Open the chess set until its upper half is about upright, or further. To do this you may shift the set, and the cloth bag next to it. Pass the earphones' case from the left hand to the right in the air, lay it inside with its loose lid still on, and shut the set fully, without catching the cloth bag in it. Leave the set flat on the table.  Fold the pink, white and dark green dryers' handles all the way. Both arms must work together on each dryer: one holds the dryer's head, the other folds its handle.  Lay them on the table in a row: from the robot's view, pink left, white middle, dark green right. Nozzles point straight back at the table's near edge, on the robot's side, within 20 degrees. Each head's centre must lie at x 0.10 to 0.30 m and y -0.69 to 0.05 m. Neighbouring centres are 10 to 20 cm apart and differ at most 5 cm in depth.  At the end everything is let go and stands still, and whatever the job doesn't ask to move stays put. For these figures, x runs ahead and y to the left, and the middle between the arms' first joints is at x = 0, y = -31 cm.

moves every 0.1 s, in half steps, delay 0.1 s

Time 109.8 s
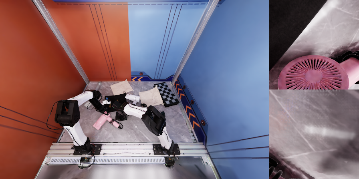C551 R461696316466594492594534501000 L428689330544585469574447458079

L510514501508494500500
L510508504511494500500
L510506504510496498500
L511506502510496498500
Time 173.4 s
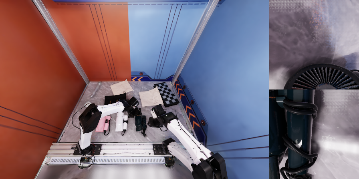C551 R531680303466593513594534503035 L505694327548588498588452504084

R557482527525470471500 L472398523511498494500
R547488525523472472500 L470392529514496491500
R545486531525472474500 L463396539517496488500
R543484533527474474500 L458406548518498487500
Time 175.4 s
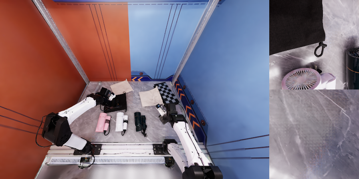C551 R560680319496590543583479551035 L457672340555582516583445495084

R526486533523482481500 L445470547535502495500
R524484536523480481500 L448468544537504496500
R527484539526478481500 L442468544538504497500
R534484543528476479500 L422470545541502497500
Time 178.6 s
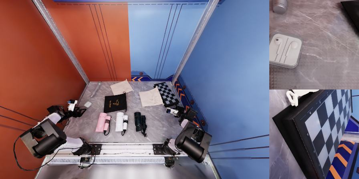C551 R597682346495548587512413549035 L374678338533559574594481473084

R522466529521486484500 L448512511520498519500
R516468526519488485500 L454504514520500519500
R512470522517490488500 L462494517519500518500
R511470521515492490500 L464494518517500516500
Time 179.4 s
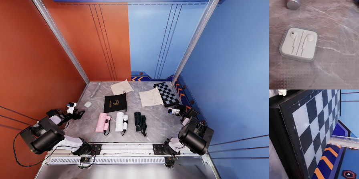C551 R600680349491541591502409541035 L368684337529556578595489472085

R513476518511494491500 L468494514513498512500
R510478515510496493500 L474492514512500511500
R508476515508496494500 L475488515512500511500
R506478514508496494500 L475488515510500510500
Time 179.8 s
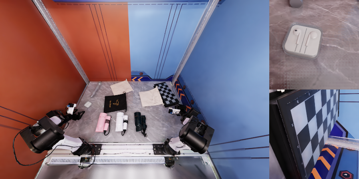C551 R601680350490540591499408540035 L367685337528555579596491473085

R506478514507498496500 L475488515510498510500
R506480511508498497500 L476488513510498510500
R505482510506498497500 L478486512509498508500
R502488507 L485488510506500505500
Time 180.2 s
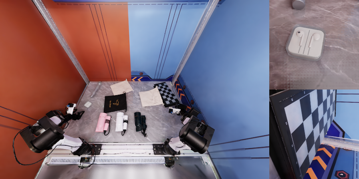C551 R602678351490538592497408538035 L365685337527554580596494472085

R500494503 L490492507
L492492506
L493492504
L497494503
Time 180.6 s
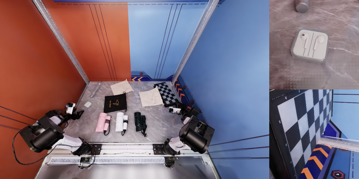C551 R602677352490537592496407537035 L364684338526553581596495472085

hold
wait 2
R487518499500498500500 L505506518500506500500
R476534499500496500500 L508512538500512500500
R462556497499492501500 L513518562500520500500
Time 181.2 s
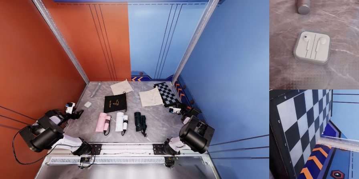C551 R602677352490536593496407536035 L363684339526553581596496472085

R449570496499490501500 L521522580500526500500
R456556497500490500500 L519518570501522501500
R466536510504492498500 L517524560501518501500
R475518521507496496500 L518528548501514501500
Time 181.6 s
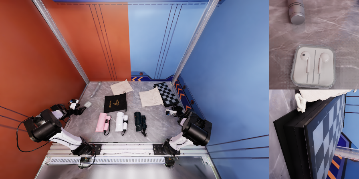C551 R595688351485539591496408539035 L365688350535553577592495461085

R477514525506496497500 L517532543501514501500
R483510515 L514524532501510501500
R495508511 L511522521501506501500
R500506514 L509522514
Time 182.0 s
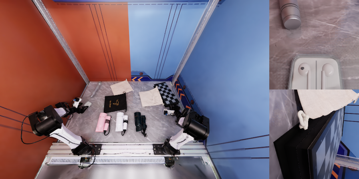C551 R591690354481536591494407536035 L366692356540553575590495456085

R499510516 L510526512
R502508516 L512526511
R505504513500506497500 L512524508
R505504515500506497500 L511524505
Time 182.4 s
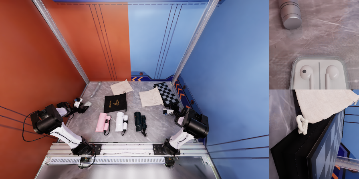C551 R590690356481536591494407536035 L366695358540552575589497455085

R502506518 L511526502
R502506521 L514530500
R503504517 L516526498
R506504511 L517522497
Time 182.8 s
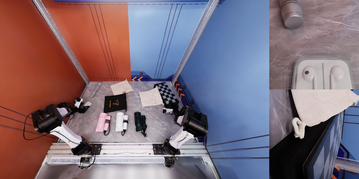C551 R590691358481536591494407536035 L366696359539552576589499455085

R506502508 L517520494496500496500
R504502507 L517520494494500495500
R504502507 L514518494493500496500
R504502507 L507510496
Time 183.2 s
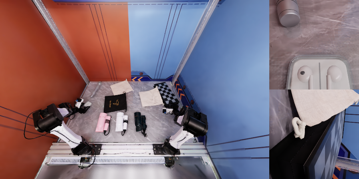C551 R590691359482536591495407536035 L367698359540552576589498454085

R506500505 L503506497
R504498504 L501506496
R503498503 L501506496
L501506496
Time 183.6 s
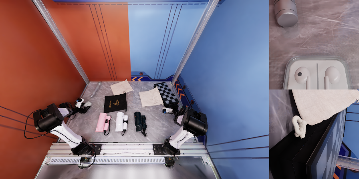C551 R590691359483537591494407536035 L368698359541552575589497454085

L501506496
L501506496
L501506496
L501506496
L501506496
L501506496
L500504497
L500504497
L500504497
R500498500500500500464 L500504497499500499465
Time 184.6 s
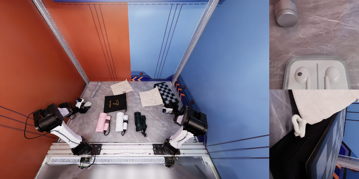C551 R591691359484537591494407536035 L368698359541552575589497454085

R500498500500500500464 L500504497499500499465
R500498500500500500485 L503504497499500499480
R500500500500500500495 L504504496499500499493
R499500499500500500495 L504504496499500499493
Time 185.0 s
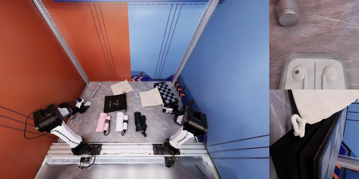C551 R591691359484537592494407536006 L367698359540552575589498454057

R499498499500500500495 L504504496499500499493
L504504496
L504504496
L503504497
L504504496
L504504496
L503504497
L503504497
L504504496
L504504496
R496500502500506500495 L503474503
R492500503499512501495 L500444508
R493500502499514501495 L499438510
R493498502500520503495 L498412520504502501490
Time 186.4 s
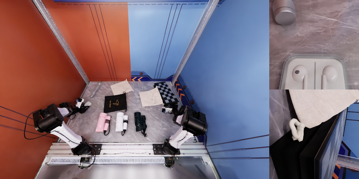C551 R589691360485537592494407537006 L369698358541555573589494455057

R496498502499526504495 L495388531511506505490
R496496504500530506495 L494362541517508508490
R506498503499526504495 L489374541523508511490
R513496504500530506495 L511384535523514508490
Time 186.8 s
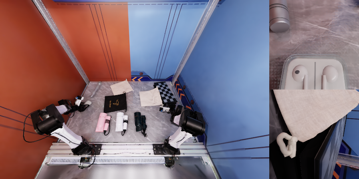C551 R585691361490537592498407537006 L371690359543558569588489455057

R516494504500534508495 L533394529520520505490
R517492505499538510495 L546390530521526506490
R520488505499538513495 L552378535527530509490
R524486504499540516495 L556374534530532509490
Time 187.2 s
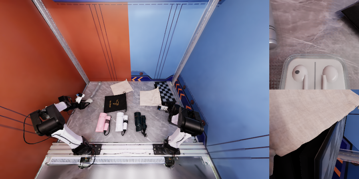C551 R582690362497537593504407538006 L377683360549559564585486449057

R527486503501540517495 L563378532530532506490
R530482503501538520495 L572384529530536503490
R534480505501536523495 L577388526528536502490
R534478505501532525495 L577390526530538501490
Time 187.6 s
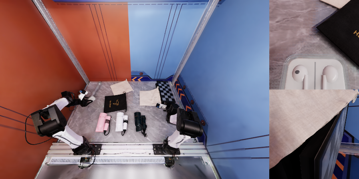C551 R580687363503538593515408537006 L388675362556560556577487437057

R537476505502530527495 L584402524531538499490
R535476503502526527495 L587412521532540498490
R537476502502524527495 L590422518531540496490
R538476500502520530495 L591426520532540495490
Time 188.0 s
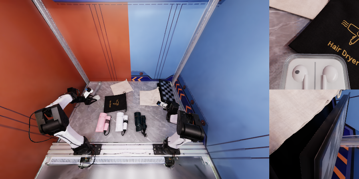C551 R581684364506538593529411534006 L401671362566561545565486425057

R542476499502518530495 L590428521534540493490
R542474499502516530495 L590434521532538492490
R544474497507516531495 L590438521531538491490
R542472496510514534495 L590444521528538491490
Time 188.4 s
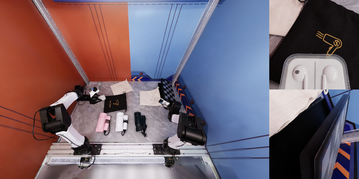C551 R583681364504537593543415532006 L416668361573560534550487414057

R544472497512514534495 L591448520527538489490
R544470497515516533495 L592448516525538488490
R544472497518518533495 L592448513525538485490
R545470496522520532495 L592446513525536485490
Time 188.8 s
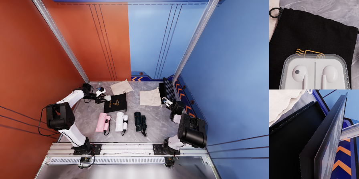C551 R587677363502533594556421526006 L430668361577560520534488407057

R548472496524522530495 L592448510524536484490
R547474494526524527495 L595448507524536484490
R547474494528524526495 L595448507522538482490
R547476494526526525495 L595452501521536481490
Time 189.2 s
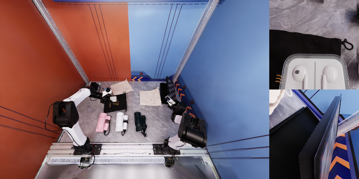C551 R590674363505525597569429515006 L444668358580560506517488402057

R549476494526528525495 L595458499519536480490
R551476493526528522495 L595462493519536480490
R545482493520524516495 L569460502519526480490
R546482492520526516495 L569458502519526477490
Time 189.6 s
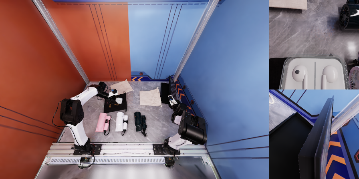C551 R593672363510517598578437503006 L458669354580560492499488401057

R551482490522530518495 L576458498519528477490
R556480490523532519495 L589462496518532475490
R552484489519528515495 L576460498516526477490
R556484487519532518495 L575462493515526475490
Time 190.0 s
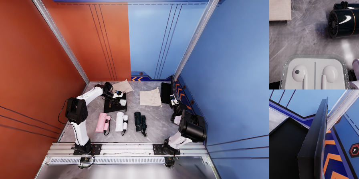C551 R596670363516511598584446493006 L468671351578559481485488402057

R562482484520536522495 L576462492515526475490
R562484484519536521495 L569462499515522475490
R569484482519538526495 L568466495512522476490
R577484479519540532496 L561470494512520476490
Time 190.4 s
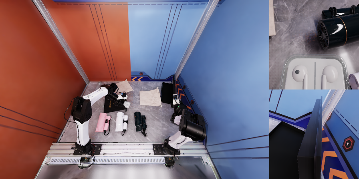C551 R599669363523507597588456482005 L477672347576559472474488404057

R586486479520538540496 L545464504512514476490
R593490480517534546496 L532460513512508476490
R594494479514528549496 L525454520513504474490
R587500480510524548496 L522452523513502474490
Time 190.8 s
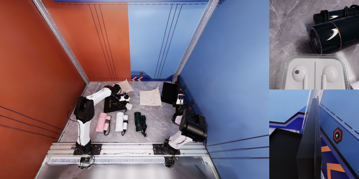C551 R606668362532506595593477470005 L481674344574559467468487406057

R570502484507518539496 L522452523513502474490
R555506486504512534496 L522452523513502474490
R546508489502508527496 L520456522512502476490
R542510490502508524496 L516466515509502481490
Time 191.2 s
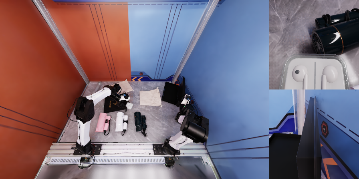C551 R614667360536508593593497464005 L482672345576557468467491406057

R539510490501508523496 L509478508504502487490
R538510492501510523496 L503488503501500493490
R541512489501512523496 L499494501
R544516489501512525496
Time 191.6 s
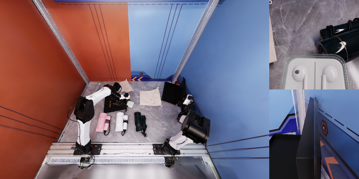C551 R615667360533510594594504466005 L484669346580552469466497406057

R545516487501514525496 L494502500
R545516487499514521496 L496502499
R542516487499516516496 L496502499
R539514487498516511496 L497502497
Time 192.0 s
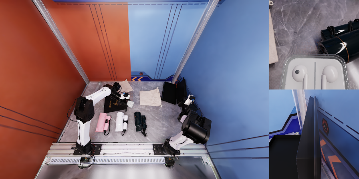C551 R616667360531511594594511468005 L484668347580552469466497406057

R539514487498518511496 L497502497
R539514487498518511496 L497502497
R539514487496518510496
R538514489497518509496
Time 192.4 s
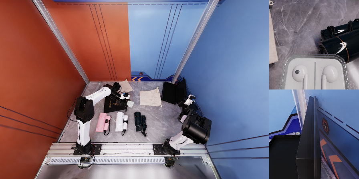C551 R616667360531511595594513468005 L484668347580552469466497406057

R535514489497516506496
R531512488497516506496
R527510489497514503496
R521508489497512500496
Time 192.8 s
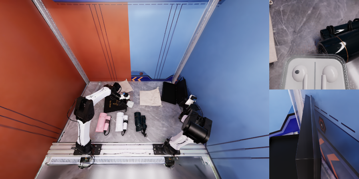C551 R618668360532512594593516467005 L484669346580552469466496406057

R517506491497512500495
R515506492497510497495
R511504494497508497495
R507502496
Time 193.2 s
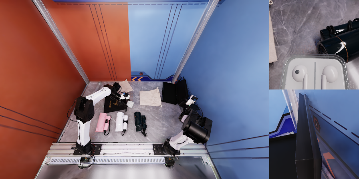C551 R620669359535514593591517463006 L484669346580552469466496406057

hold
hold
hold
hold
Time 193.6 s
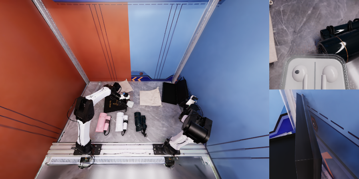C551 R620669359537514592591517461006 L484669346580552469466496406057

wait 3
R480496509501488496540
R461492518503478497540
R440490529506466500540
R408486548509448503516
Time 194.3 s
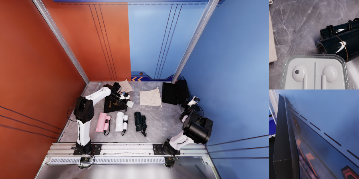C551 R626669356546515587587514452047 L484668346580552469466496406057

R399484529509448503510
R391482510509448503500
R372476490507442504500
R356462480511438502500
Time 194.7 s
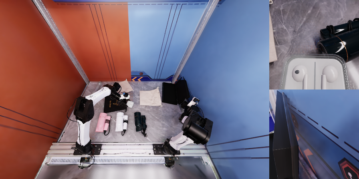C551 R625671353547517587586513451060 L484668346580552469466496406057

R370460495511438502500
R354468521509428503500
R339478543502418504500
R348486541503424506500
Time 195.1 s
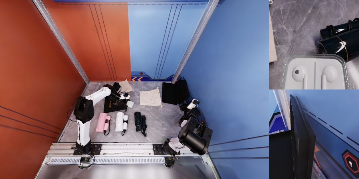C551 R618666348542514590589511457060 L484668346580552469466496406057

R350486540503426506500
R341486537502422507500
R352488534502428507500
R337480533503422506500
